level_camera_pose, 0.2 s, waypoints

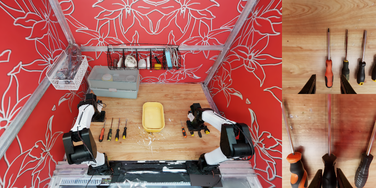R 369 863 385, 1 100 2, 100 -1 1, 22. L -289 777 421, 0 99 17, 100 0 -1, 40. Camera 892, 0 76 65, 100 0 0
R592716346501600502600499501022 L428694355500599517600500499040

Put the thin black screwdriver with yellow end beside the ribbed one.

R593718345500600502600500502000
